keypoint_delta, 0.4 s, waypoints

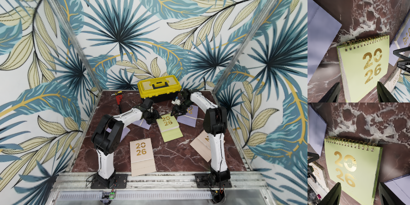R 176 740 459, -53 83 -19, 79 56 24, 60. L 41 735 416, 58 79 18, 75 -61 24, 59. Camera 797, 1 78 62, 100 -1 0

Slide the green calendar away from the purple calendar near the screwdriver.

R500534503498498496507503494 L498534499493508495499500494
